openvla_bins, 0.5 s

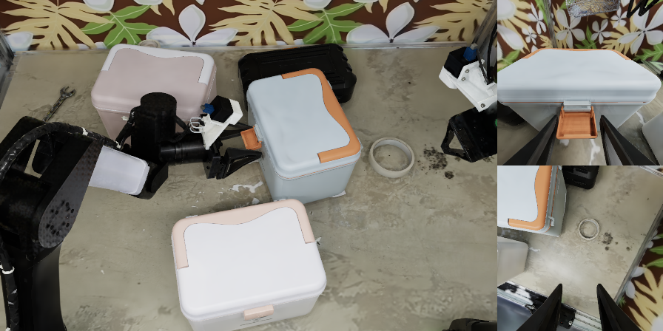R 315 -35 676, -16 23 96, 90 -35 24, 49. L 2 -42 838, 93 -9 34, 27 81 -52, 59. Camera 789, 0 -54 -84

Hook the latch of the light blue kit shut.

128 128 128 128 128 128 127 128 128 128 128 128 128 157
